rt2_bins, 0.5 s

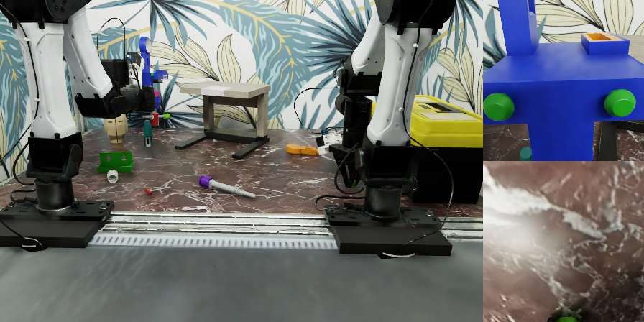R 196 -296 15, 1 0 -100, 55 -83 1, 16. L 412 232 174, 99 -14 -8, -14 -99 1, 26. Camera -658 -73 354, 95 4 -32, 4 -100 0

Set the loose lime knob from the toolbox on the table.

0 121 151 153 127 145 152 255 129 130 126 129 129 130 255
